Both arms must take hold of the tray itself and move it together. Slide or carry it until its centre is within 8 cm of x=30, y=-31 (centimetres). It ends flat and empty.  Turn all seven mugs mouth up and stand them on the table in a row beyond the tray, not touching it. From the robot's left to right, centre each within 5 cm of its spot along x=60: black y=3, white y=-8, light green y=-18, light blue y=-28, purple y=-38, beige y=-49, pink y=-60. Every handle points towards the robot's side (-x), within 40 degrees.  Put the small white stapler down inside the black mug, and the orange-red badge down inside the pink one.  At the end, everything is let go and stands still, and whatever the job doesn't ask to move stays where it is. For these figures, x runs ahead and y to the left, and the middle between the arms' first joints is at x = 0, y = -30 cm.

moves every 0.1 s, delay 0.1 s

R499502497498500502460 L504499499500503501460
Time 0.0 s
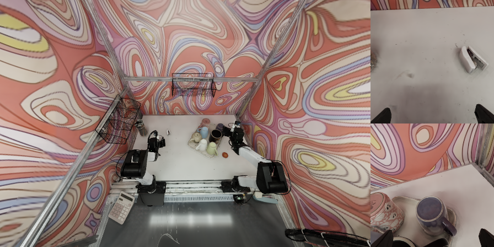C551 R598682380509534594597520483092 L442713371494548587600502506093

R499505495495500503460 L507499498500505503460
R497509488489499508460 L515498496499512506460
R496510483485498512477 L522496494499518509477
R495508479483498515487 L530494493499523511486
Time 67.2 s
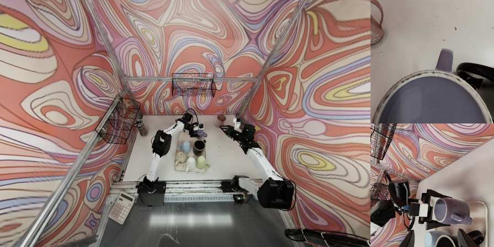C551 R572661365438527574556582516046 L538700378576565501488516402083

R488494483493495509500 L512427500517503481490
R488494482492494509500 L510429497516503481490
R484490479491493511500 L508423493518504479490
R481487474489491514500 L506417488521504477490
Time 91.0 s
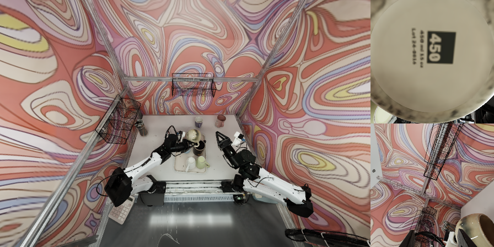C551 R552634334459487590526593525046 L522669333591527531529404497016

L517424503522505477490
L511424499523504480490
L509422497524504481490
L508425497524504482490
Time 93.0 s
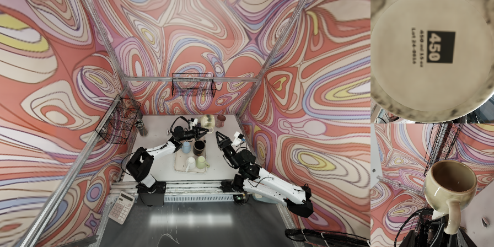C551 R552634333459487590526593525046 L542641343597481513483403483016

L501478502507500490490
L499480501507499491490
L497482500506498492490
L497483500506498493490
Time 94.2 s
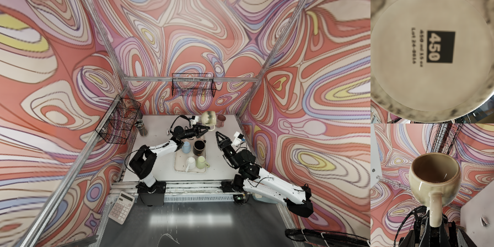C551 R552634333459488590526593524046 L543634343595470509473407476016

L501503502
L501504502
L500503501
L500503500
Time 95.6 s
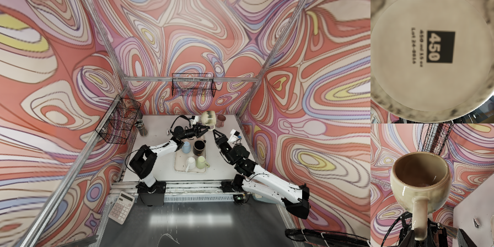C551 R549638341461494592531593519046 L543635345594470512473407477016

R487478512504494507500 L503501492501503501490
R493478504504495506500 L503501492501503501490
R496480497504496505460 L501500495
R495481496504496505460 L500499496
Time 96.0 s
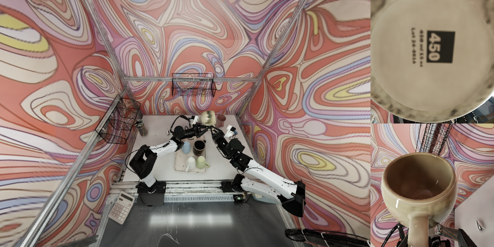C551 R546637347459494591528594519036 L543635344595471512474406478016

R497487497503497503475 L499497498
R499491499502499502486 L498496498
R499491499502499502486 L498496498
R498491498502499502486 L498496498
R499492498 L498496498502500499531
R500492497 L498496498502500499531
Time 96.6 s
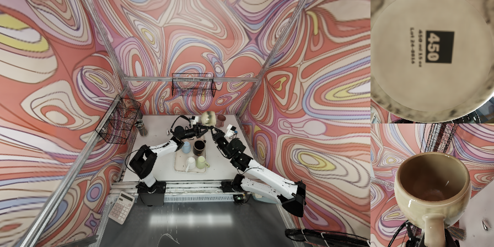C551 R545635347458492590527594521015 L544636344595471511474406478019

R501492497 L499498499501500500524
R500490497502499503490 L502507502497501502500
R501491497502499503490 L495510502496501502500
R501491497502499503490 L488512501496500502500
R502494501502499500490 L475517500496500503500
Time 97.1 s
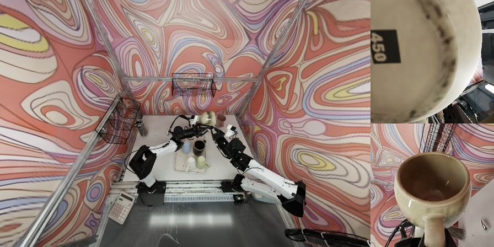C551 R545636347457493590527594520015 L542633343594468510472408474046

R506496506502501497490 L464521498497500503500
R508495508503503497490 L466520501497499503500
R516502521502506491490 L470522504499496505540
R519506530502507486490 L475528506500493508540
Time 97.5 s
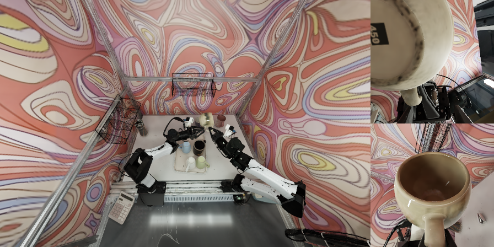C551 R544639347454498589531593518015 L533635340594468509471409470056

R515499525504504489490 L484536509497493511527
R511495524506502488490 L489545514497491514507
R510492524507500487490 L492550517498489517500
R508487523509500488490 L493553518496489518500
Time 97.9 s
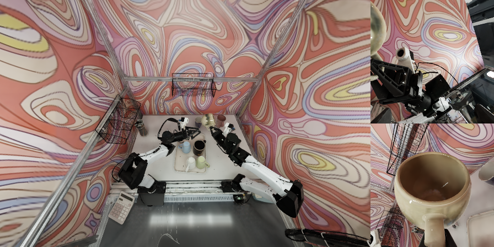C551 R549650357459512590548587510015 L526634337594468511475413458092

R511491527509501487490 L492555519496488520500
R511494528509501486490 L491556519497487521500
R511492527509501487490 L492557520496487520500
R512493529509502486490 L491559520496487521500
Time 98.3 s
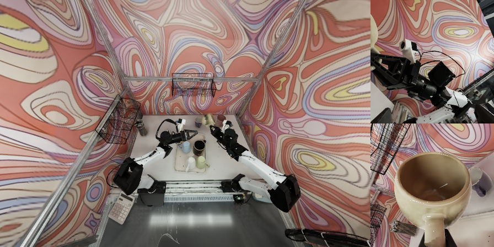C551 R552658365462522590562578507015 L523639337596476516488416446092

R512493530510502485490 L490561521496487522500
R511491531511502486490 L489560521495487522500
R511494532511502485490 L488560519495488522500
R512494534511502485490 L487562518496488523500
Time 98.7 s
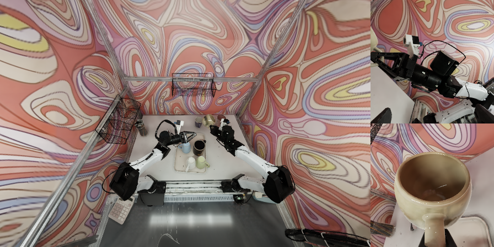C551 R555668373467533588575566504015 L520644339596485523503422437092

R512490535513502486490 L487563517495489523500
R513489537514502486490 L486563516495490523500
R512489538515502486490 L485563514495491523500
R512489539515502485490 L484563513495491524500
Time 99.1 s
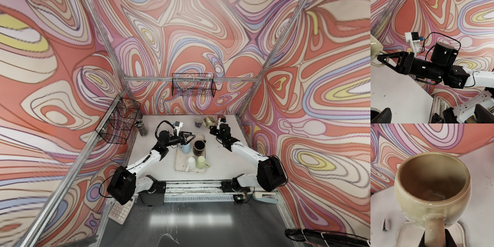C551 R559679380473543586586551502015 L517650341595495530518430431092

R512491540515502485490 L484563511495492524500
R514492541515503485490 L484562510495493524500
R516493542515504485490 L483562510495494524500
R514484534515505489490 L486556508493495520500
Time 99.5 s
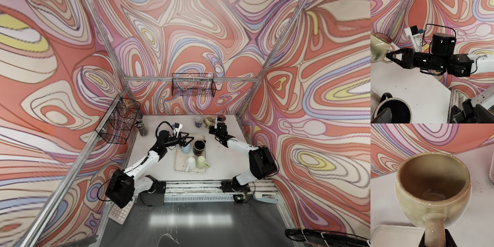C551 R561690388478549585593535504015 L514656342593507535532441426092

R514484534515505489490 L485554507493496520500
R514486536515505488490 L485552506494496520500
R516493542515505486490 L483552506495497522500
R515490535514505489490 L485546504493497518500
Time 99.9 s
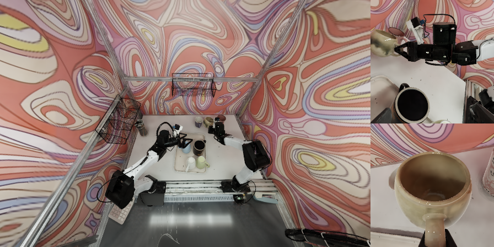C551 R563697395484551585597522504015 L511663343591517538541451423092

R516494533513505489490 L484545504494498519500
R515495534514505489490 L483544504495498520500
R515497539514505488490 L482544504496499521500
R515503534514506490490 L479548504497501524500
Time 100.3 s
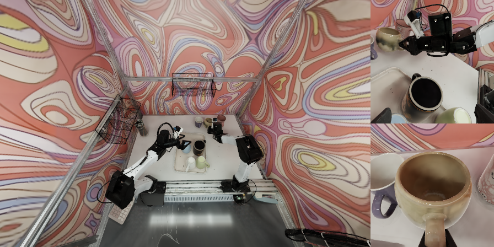C551 R565707401491554584599510505015 L509669344588527539547462421092

R514508528514506492490 L477553503498502527500
R512496522514505495490 L480549502495502523500
R511498516512505497490 L480554500494504524500
R511504510508505498490 L477556499494505526500
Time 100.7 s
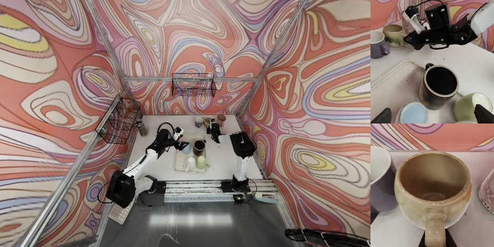C551 R566714407494549587600502505015 L505674346583538540550479416092

R511503508507505499490 L475558498494507528500
R511501505505505499490 L475556496494508527500
R512500503503505499490 L478551494492507523500
R512500502503505499490 L479548492491507520500
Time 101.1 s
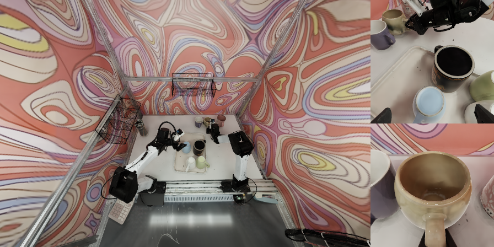C551 R566715409495545589600502505015 L501682348577551538546496411092

R512500502503505499490 L481544491490506518500
R511500502502505499490 L482541491489504516500
R511500501502505499490 L483538490488503514500
R509500500502504499490 L483537489487503513500
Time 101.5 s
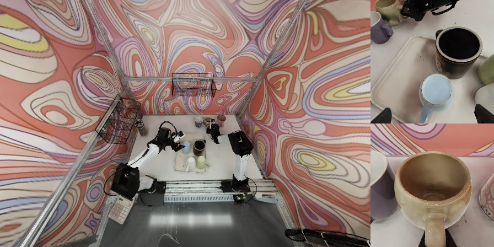C551 R567715409495545589600501504015 L499687348574558535540505409092

R506499499 L484534489486501511500
R503499499 L484534489486501511500
L484534489486501511500
L485533489486500510500
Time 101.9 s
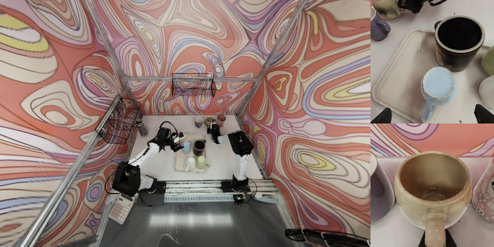C551 R569715409499544590600500501015 L497690348571562533535510407092

L487531488485499508500
R498499500 L488529487484498507500
R499498500 L488528487484497506500
L488527488484497506500
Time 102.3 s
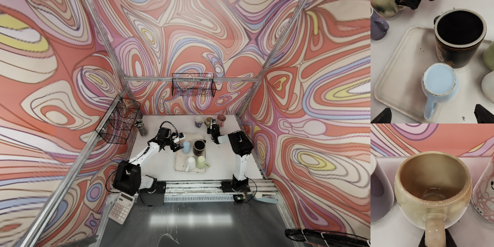C551 R569715409500543590600500500015 L496691349570564533532513406092

L489527488484497505500
L490524488485497505500
R498499500 L493517488488498504500
L495510489491499502500
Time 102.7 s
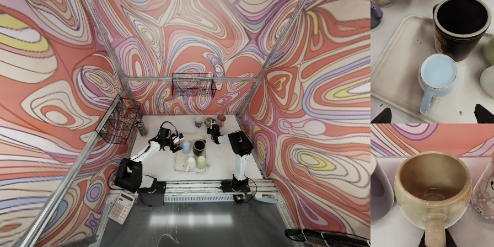C551 R570715409500543590600500500015 L494696348567569529534507406092

L497506492494499501500
L498504495496499501500
L500502497
L500501498
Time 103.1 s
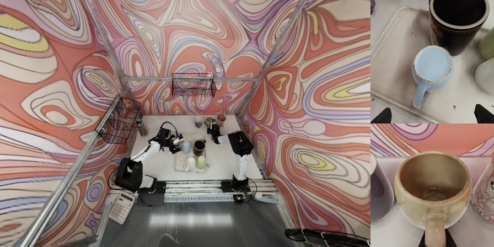C551 R570715409500543590600500500015 L493697346565571526534502406092

hold
hold
hold
R500499500500500500532 L505504502
R500499500500500500532 L509508504
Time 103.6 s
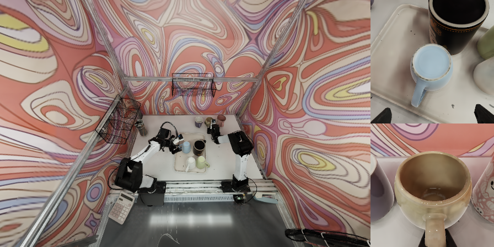C551 R570715409500543590600500500015 L493698346565572525535501406092

R500500500499500500524 L517518508
R501507497496500499500 L525526511
R501510496495500499500 L521522509
R501505491495500499500 L521525510
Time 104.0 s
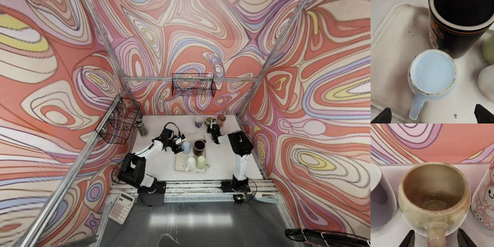C551 R569713410499539592600501501046 L497702347565572524535500406092

R501500486495500499500 L523526511503499499500
R501497486496500499500 L521524509
R502488478497500499500 L518523507
R501484470496500499500 L515518507503499499500
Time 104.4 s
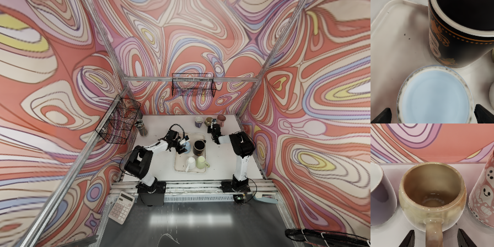C551 R570710408499540592600501500046 L505710350564573523534500406092

R500487470495500499500 L513515506503499499500
R498490475496500499500 L509511503
R499497480496500499500 L504505501
R500510482494500499500 L502502500502500499460
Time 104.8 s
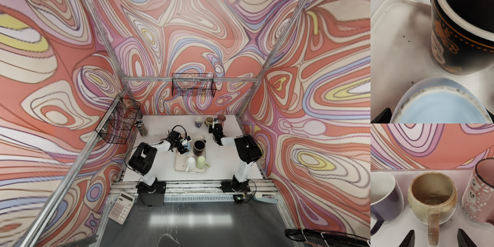C551 R570701402499538592600502500046 L508714352564572525535500406092

R500513487494500499500 L501503498501500499460
R499511491495500499500 L500503498501500499460
R499511492495500499500 L501503498501501499460
R499510493496500499500 L501503498501501499460
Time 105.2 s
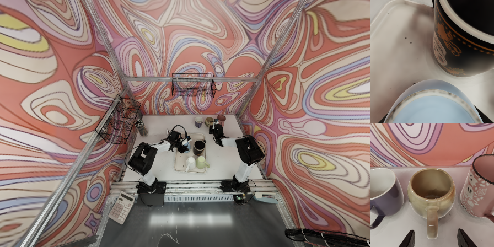C551 R570701400499540592600501500046 L508714353564572525536501407078

R496504487497498501500 L500498497
R494497481499497504500 L498492496
R488480468502494510500 L498475496
R481467459505490516500 L498459495
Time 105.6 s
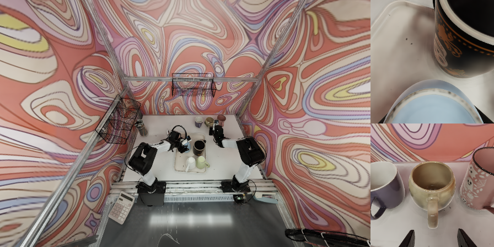C551 R570703397499542591600501501046 L509714353565571526536501407078

R475458451507487520500 L499437497
R472456450507486522500 L502418503503501498490
R478473467504489517500 L504430506505501497490
R478476466503489517500 L504433502502500494490
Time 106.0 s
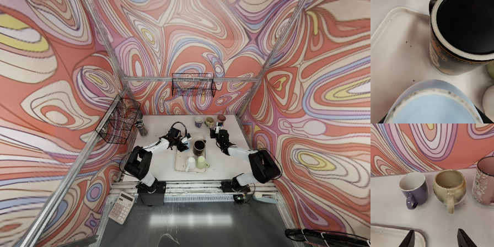C551 R564687380482530594597520512046 L508702352564573524536499407078

R477478460502488517500 L503439495496499491490
R474470448504486520500 L506433493491497486490
R473459446506486522500 L512422493490497478490
R474459447506486522500 L514418492488496474490
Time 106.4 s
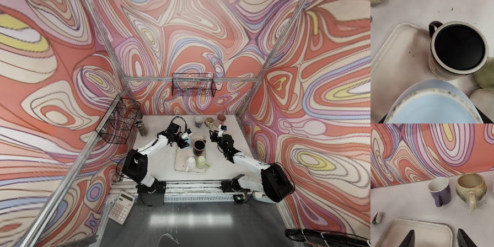C551 R558675367468519593590536524046 L509689351566572522539492408078

R474465447504486521500 L514419491487495472490
R475469448502486520500 L514422489486496472490
R477470449502487520500 L514423488486496471490
R479470451502488519500 L514422489487496470490
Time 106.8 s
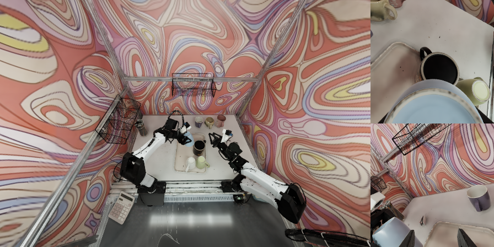C551 R551660350452500588576551541046 L512676350576562518542473413078

R481471452502490519500 L514421490488496469490
R484475461501493516500 L513423492491497471490
R487479468501495513500 L512428493494498473490
R491478475502497512500 L510434493495499475490
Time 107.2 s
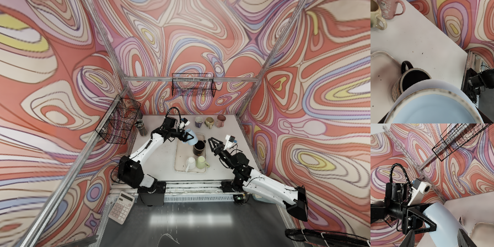C551 R542645329439481577552564557046 L515663348587546515541446426078

R495485486501500508500 L507445494499500480490
R497484488502500508500 L507446492498500479490
R496482487503500509500 L508444490495499477490
R496485489503499507500 L509440489494498473490
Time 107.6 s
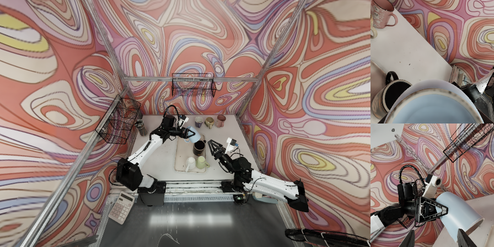C551 R540640323439474575543568559046 L517655348592534517536433435078

R498490495502501504500 L510435488494497471490
R499497502 L511434487494497470490
R498500503502502498500 L511432487494497470490
R496500502502501498500 L509434489495495470490
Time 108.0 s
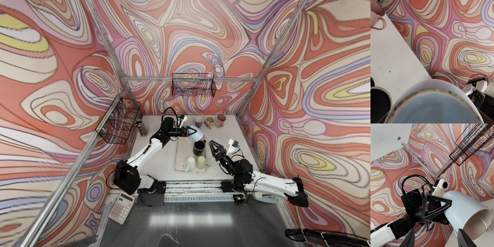C551 R540637320440470574538571559046 L520650347596521519528419449078

R495501501502500497500 L507435491495493470490
R495502501501500497500 L505438492495492469490
R497501500 L503438493495491469490
L498442495500492475490
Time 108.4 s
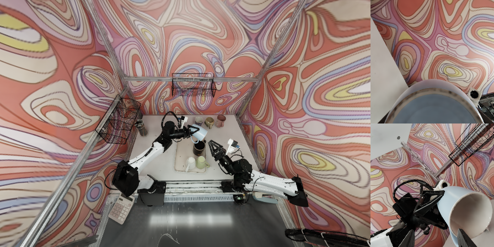C551 R540637321441470575540570560046 L525644344597502523510406467078

L497442496501491474490
L495443496501490474490
L495448494502491476490
L495449494501491476490
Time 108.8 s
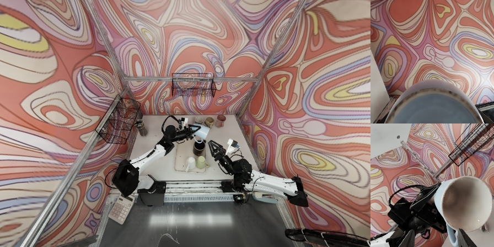C551 R540638321441470575540569560046 L528640344595491529497402479078

L494448495501490474490
L493450496501491475490
L492452496501491476490
L491455498501491476490
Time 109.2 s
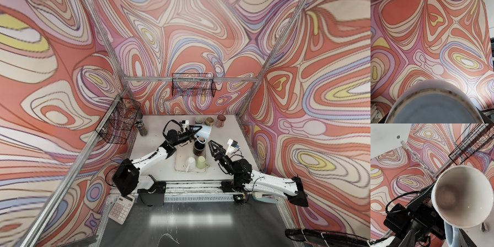C551 R540637321441470575540569560046 L531638342592482536486402488078

L491458499502492479490
L490461499504493483490
L488462500506494486490
L488462498508495487490
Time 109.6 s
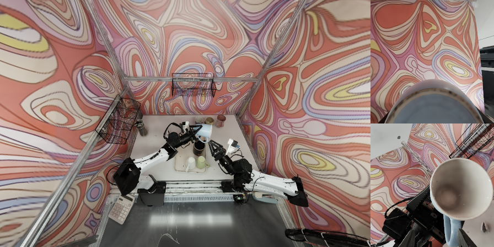C551 R540637321441470574540569560046 L532636342588476542477403493078

L489463497509497488490
L490464496509497489490
L491467495509498491490
L492472495507498492490
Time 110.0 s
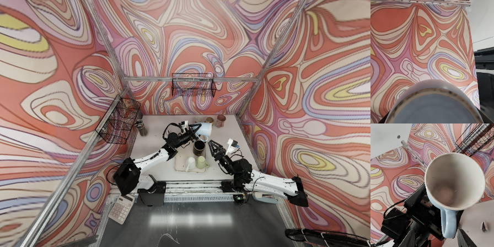C551 R539637321440470574540569560046 L530633343585472544473404491078

L494477495506499494490
L496481496505500496490
L497485496503500497490
L498489497502500498490
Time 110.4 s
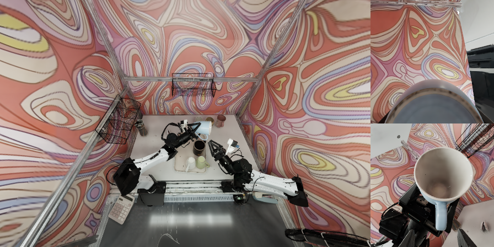C551 R539637321440470574540569560046 L529629342583466544469406486078

L499493498
L500497500
L501501501
L501503501
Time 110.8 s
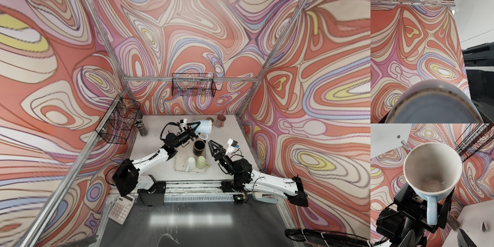C551 R539637321440470574540569560046 L528626341582463543467407484078

L501504501
L501504502
L501504501
L501504501
L501504501
L501504501
L501504501
L501503501
L501502501
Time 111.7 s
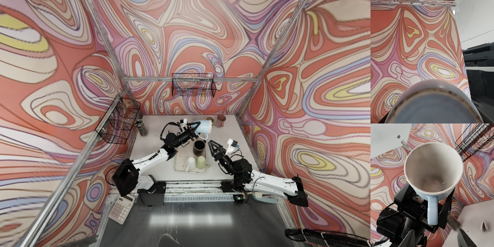C551 R539637321440470574540569560046 L529626342583464543467407485078

L501502501
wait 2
R497499502
R494498504498500500500
R487495511497500500500
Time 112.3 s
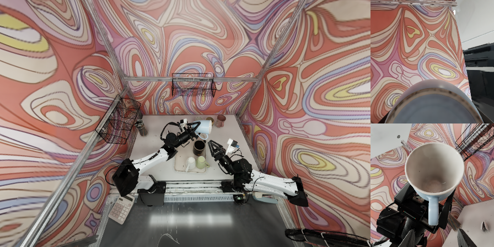C551 R539637321440470574540569560046 L529626342583464543467407485078

R483491518496500500500
R481492522
R483493524
R489495516
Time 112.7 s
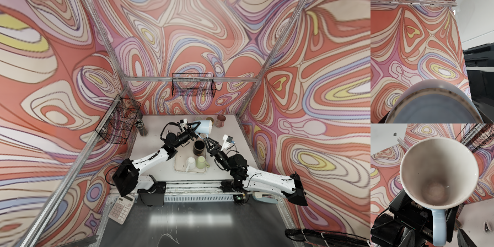C551 R533635326440474575541571557046 L529626342583464543467407485078

R495494509
R501492502502499503500
R504491501502500504500
R504492502502501503460
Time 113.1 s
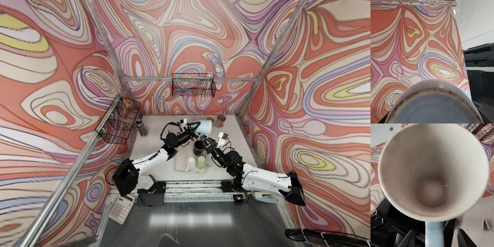C551 R529636329438477575542571557046 L529627342583464543467407485078

R504492502502501503460
R505493502502502503476
R504492501502501503489
R504493501502501503489
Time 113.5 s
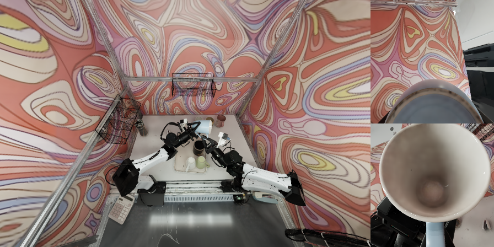C551 R529636329438477575542571557012 L529627342583464543467407485078

R504493501502501503489
R505493500501501503490 L500501499500501500516
R505494499501501503490 L500501499500501500516
R505494499501501503490 L498502498500501500514
